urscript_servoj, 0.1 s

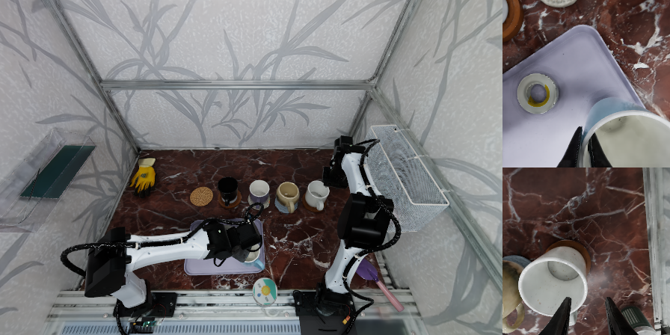R joints -10 110 100 -68 3 3, 399 -389 141, 17 -8 -98, -25 -97 4, 38. L joints -69 95 67 -44 -17 -36, 173 -16 95, 37 -17 -91, -49 -87 -4, 8. Camera -117 -56 883, 64 0 -77, 0 -100 0
servoj([-0.1824, 1.9242, 1.7369, -1.1952, 0.0512, 0.0522]) # right
rq_move(151) # right
servoj([-1.1994, 1.6645, 1.1779, -0.7664, -0.2945, -0.6306]) # left
rq_move(233) # left

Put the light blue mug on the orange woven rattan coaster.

servoj([-1.2015, 1.6620, 1.2198, -0.8655, -0.2936, -0.6340]) # left
rq_move(255) # left
